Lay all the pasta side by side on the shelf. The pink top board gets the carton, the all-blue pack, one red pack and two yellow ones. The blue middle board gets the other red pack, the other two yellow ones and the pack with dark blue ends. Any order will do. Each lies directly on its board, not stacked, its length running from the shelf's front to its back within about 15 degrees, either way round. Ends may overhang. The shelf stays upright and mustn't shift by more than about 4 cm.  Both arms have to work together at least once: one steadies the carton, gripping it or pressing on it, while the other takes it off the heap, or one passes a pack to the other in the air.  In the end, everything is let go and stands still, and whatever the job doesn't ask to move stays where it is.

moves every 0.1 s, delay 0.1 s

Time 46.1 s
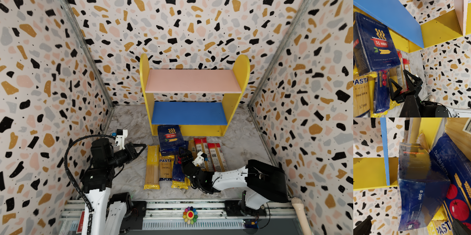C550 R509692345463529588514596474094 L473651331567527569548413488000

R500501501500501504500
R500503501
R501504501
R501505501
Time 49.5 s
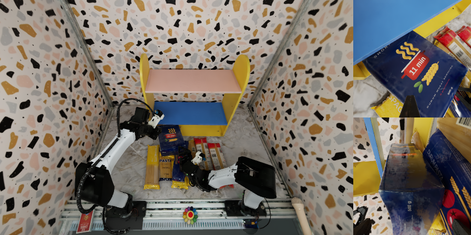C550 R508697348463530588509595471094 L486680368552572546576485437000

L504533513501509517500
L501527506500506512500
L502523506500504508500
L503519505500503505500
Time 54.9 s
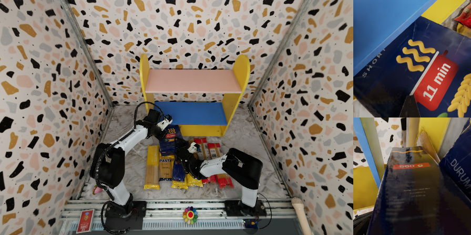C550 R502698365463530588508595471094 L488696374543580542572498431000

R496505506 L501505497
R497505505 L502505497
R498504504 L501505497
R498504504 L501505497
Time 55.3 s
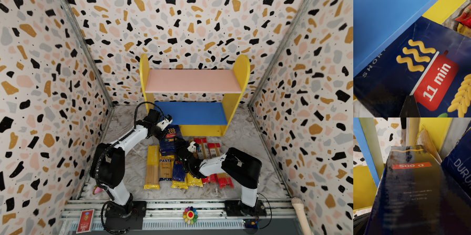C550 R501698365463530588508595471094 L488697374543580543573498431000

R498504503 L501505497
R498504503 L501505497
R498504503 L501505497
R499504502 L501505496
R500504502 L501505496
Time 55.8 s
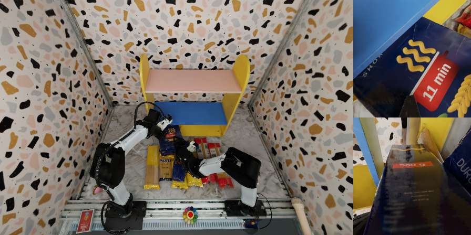C550 R500698366462530588509595471094 L488697375543580543573498431000

R501504501 L501505496497501500500
R501504501 L501505495
R501504501 L501505496
R501504501 L501505496
R501504501 L501505495
R501504501 L501505496
R501504501 L501505495
R501504500 L501505496
R501503501500501500460 L501503496
R501502501500501500460 L501502495
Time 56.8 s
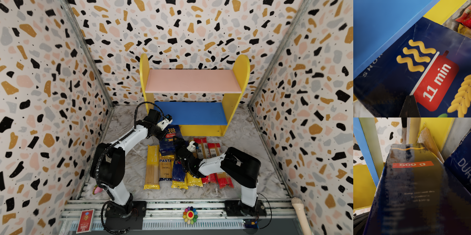C550 R500701366462532587511595470075 L488697375543579543573498431000

R501493502501501502460 L501500495497502500500
R501490501501501503460 L501497494497502500500
R501490501501501503460 L501496494497502500500
R501490501501501503460 L501495495497502500500
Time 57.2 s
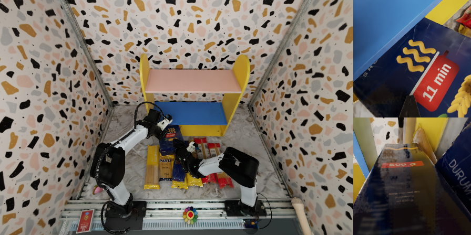C550 R500701366463532587512595470071 L488697375543579543573499431000

R501490501501501503490 L498482491498501499540
R501490501501501503490 L494470487498501499540
R501490501501501503490 L491462479497499495540
R501491501501501503490 L487456475497497491540
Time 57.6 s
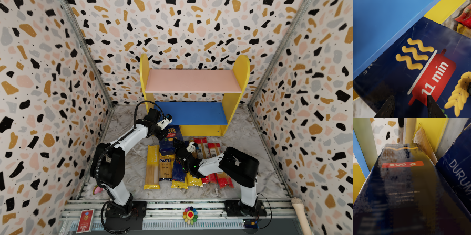C550 R500701366462532587512595471071 L488695372542582539572495431046

R501491501501501503490 L486451475500492485540
R501492501 L486448479503488480529
R501493500 L486448481505485477513
R500494500 L488448484505485475505
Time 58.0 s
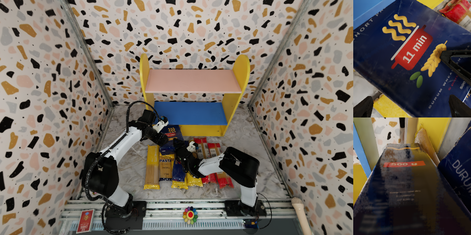C550 R500700366462531587511595471069 L484689360549580535577480439094

R500496500 L490448486505484474500
R500497499 L491448486506484474500
L492447486506484474500
L492447486507484474500
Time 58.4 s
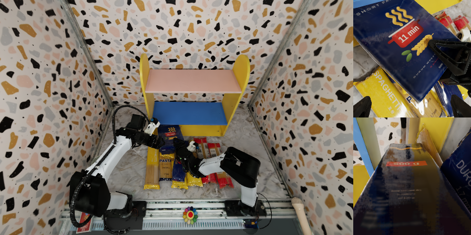C550 R501699366462530588510595471068 L482682351558571539580460455094

L491446488508484473500
L491447487508485474500
L491447487508485474500
L491446487509485475500
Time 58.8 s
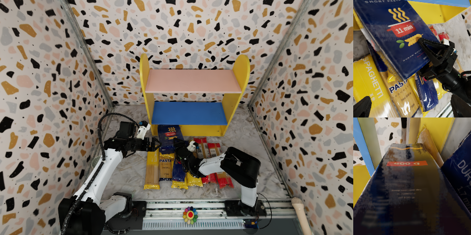C550 R501698366462530588509595471067 L479674343565560547575441472094

L490447485509485475500
L490448485509486476500
L493454491510490482500
L495457493510491484500
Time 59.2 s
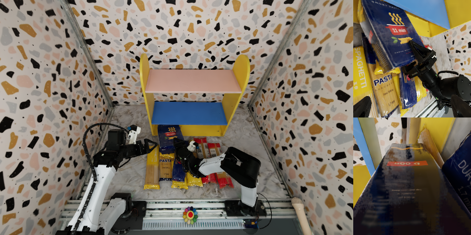C550 R501698366462530588509595471067 L476666337567547557565425485094

L495460494510492486500
L493462493510492488500
L493462495511493490500
L495464497512495493500
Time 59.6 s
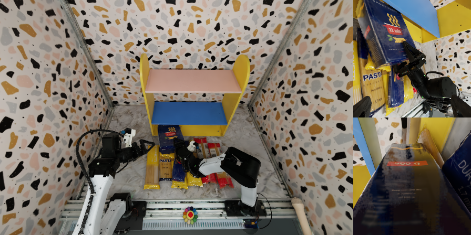C550 R501698366462530588509595471067 L475661334568540562556418492094

L495468497512496494500
L495470497511496495500
L494470496512496495500
L495469494512496495500
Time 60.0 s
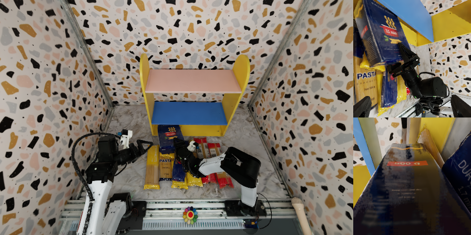C550 R501698366462530588509595471067 L475658332567536564551414495094

L495470494512496495500
L496472496512497497500
L497474498512498499500
L497476500512499500500
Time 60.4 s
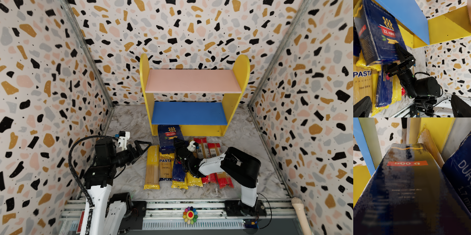C550 R501698366463530588509595471066 L474657331567534566547412497094

L497476500512499501500
L497476500513499501500
L497476500513499501500
L497477501512500501500
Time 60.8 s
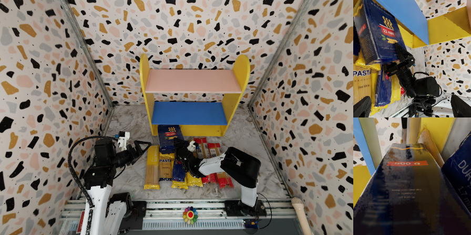C550 R501698366463530588509595471066 L474656331567532567547412496094

L498480502510500501500
L499484502508500501500
L500488502507501502500
L500492501504500502500
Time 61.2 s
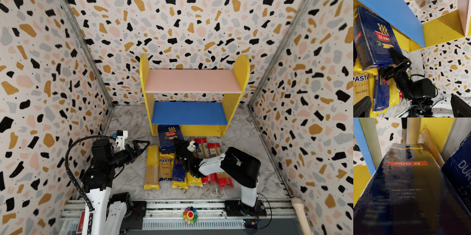C550 R501698366463530588509595471066 L473652331567527569547412490094

L500497500
hold
L499502501
L499502501
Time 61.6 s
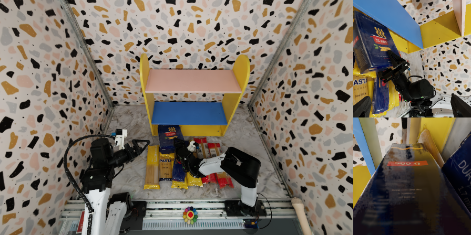C550 R501698366463530588509595471066 L473650331567526570547413487094

L499502501
L499502501
L499502501
L500502500
hold
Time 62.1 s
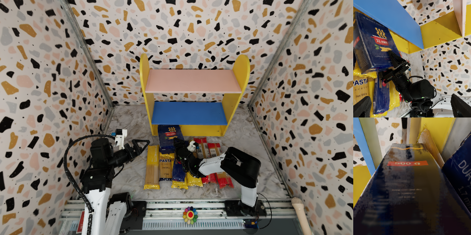C550 R501698366463530588509595471066 L473651331566527570548413488094

hold
hold
hold
R501498495
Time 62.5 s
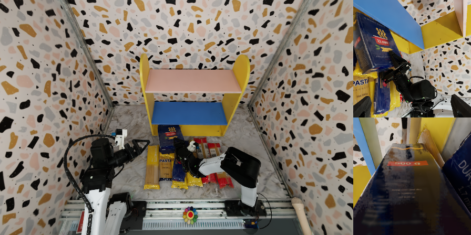C550 R501698366463530588509595471066 L473651331566527570548413488094

R502494491
R505493482
R506492474
R505492469
R503493469
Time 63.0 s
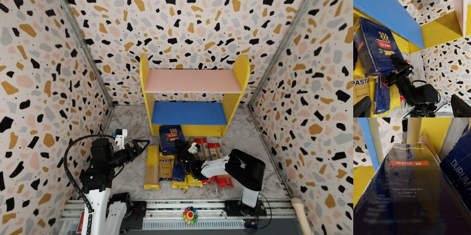C550 R504696360465530589510595471065 L473651331566527570548413488094

R500495478
R499490480
R499485479500498502490
R499479477500497502490
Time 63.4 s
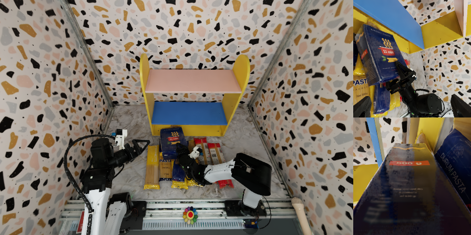C550 R506695354466531589511595471066 L473651331566527570548413488094

R498475479500497502490
R497478487501498503490
R496481495502499505490
R495484499503500506490
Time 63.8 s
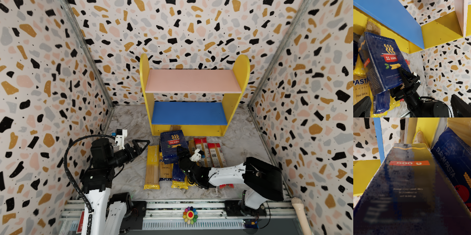C550 R506693349465535587514594468066 L473651331566527570548413489094

R494484500503500506490
R494484500504500506490
R494484500504500506490
R494484501504500506490
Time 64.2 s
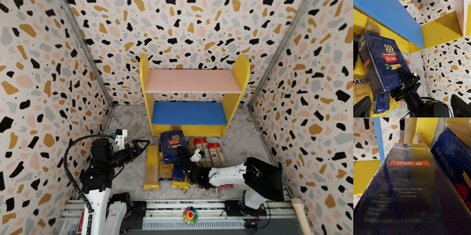C550 R506693348465535587514594468066 L473651331566527570548413488094

R495484501503499506490
R495485502503499506490
R495485502503499505490
R495486502503500506490
R495487502503500505490
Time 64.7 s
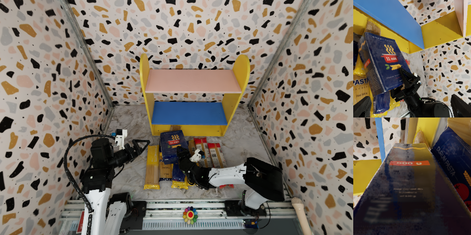C550 R506692348465533587514594469066 L473651331566527570548413488094

R496489501502500505490
R497492501501500503490
R498495501
R499498500
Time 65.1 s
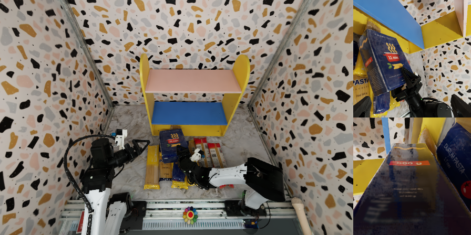C550 R505689348463531588510595471066 L473651331566527570548413488094

R499499501
hold
R501485495502500497490
R502471489505499493490
R507451484508499488490
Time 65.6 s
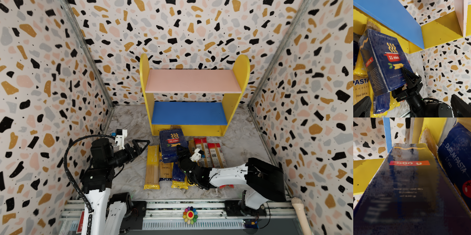C550 R506686347463530588512595472066 L473651331566527570548413488094

R511438482510500484490
R518436485510502481490
R524442488510504477490
R530451493508504473490
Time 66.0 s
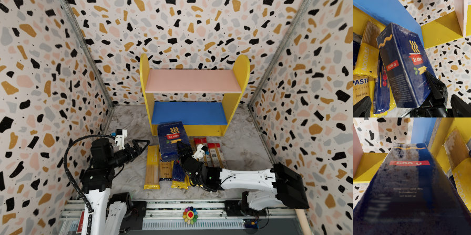C550 R507660341463519591515598485065 L473651331566527570548413488094

R532457495507505470490
R533459497507504470490
R533457498507504471490
R534456500506503472490
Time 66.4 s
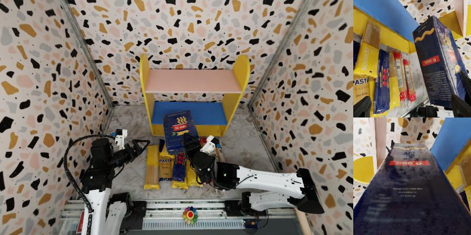C550 R517640340470515594530595494065 L473651331566527570548413488094

R534456502506504472490
R533456503505504472490
R533457505505504472490
R533459507504504471490
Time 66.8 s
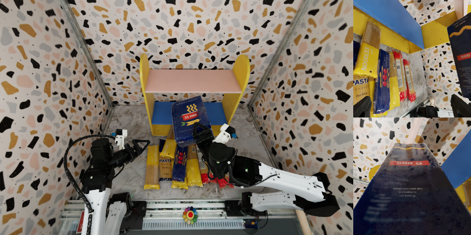C550 R527618339476510597542591501065 L473651331566527570548413488094

R533460509504504470490
R532463514504503468490
R531465518504503466490
R527474526502502463490
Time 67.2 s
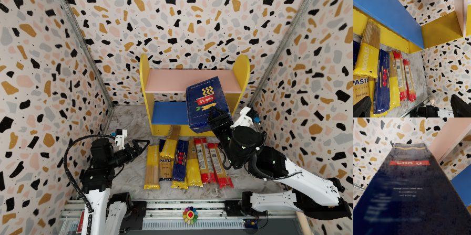C550 R543598343486504599556583504065 L473651331566527570548413488094

R519481531500500461490
R507496538498497460490
R496509542495494460490
R483520536493491465490
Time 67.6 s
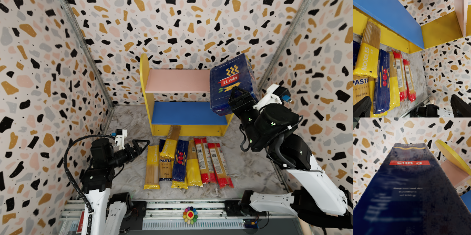C550 R560585352501499600575566500065 L473651331566527570548413488094

R480523539492490467490
R483521542493490470490
R485516538494491476490
R491513540495493477490
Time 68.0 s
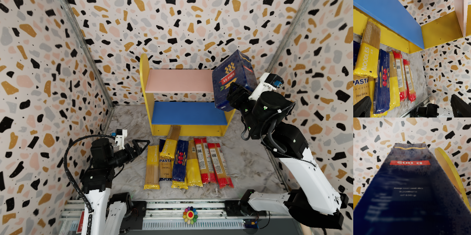C550 R562589363502504600590544497065 L473651331566527570548413488094

R494511542496493477490
R492509538497493480490
R494509538498494481490
R492506535499493484490
